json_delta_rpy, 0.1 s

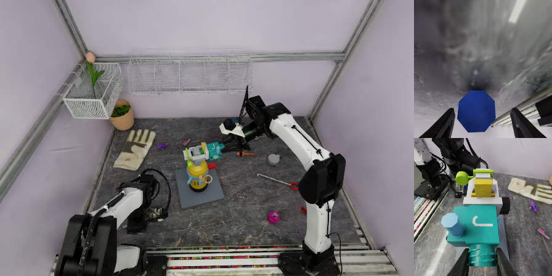R 348 -4 265, -19 84 -51, 97 23 2, 33. L 147 347 36, -10 38 -92, -98 -21 2, 64. Camera -110 67 878, 63 -2 -77, -2 -100 0

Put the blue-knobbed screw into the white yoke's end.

{"right": {"grip": 0.00}, "left": {"position": {"x": -0.1, "y": 0.7, "z": -2.0}}}
